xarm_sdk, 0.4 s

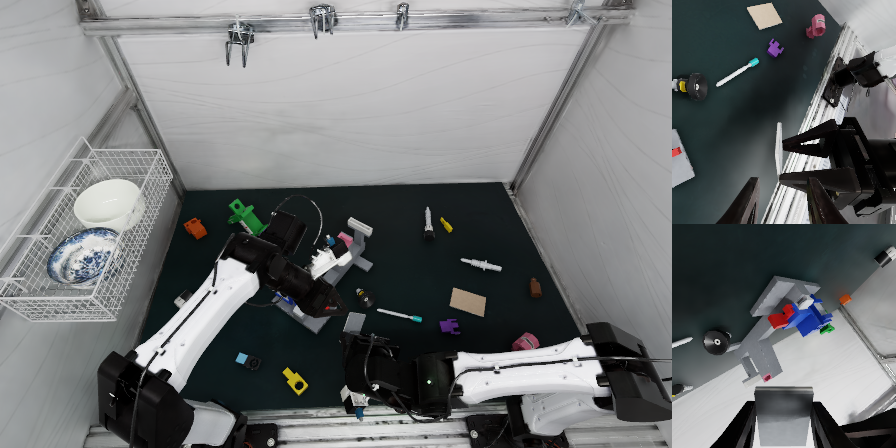R 160 38 158, 75 39 -53, -8 85 52, 39. L 200 71 228, -10 -71 -70, -76 -40 51, 37. Camera -129 82 875, 64 -2 -77, -4 -100 -1
right.set_servo_cartesian([159.6, 38.2, 158.0, 135.9, 42.0, 152.4])
right.set_gripper_position(369)
left.set_servo_cartesian([200.4, 71.4, 227.6, 143.8, -29.8, -42.5])
left.set_gripper_position(352)

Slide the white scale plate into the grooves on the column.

right.set_servo_cartesian([160.9, 39.2, 167.3, 132.8, 42.0, 149.7])
right.set_gripper_position(247)
left.set_servo_cartesian([200.1, 71.6, 227.4, 143.8, -29.7, -42.5])
left.set_gripper_position(341)
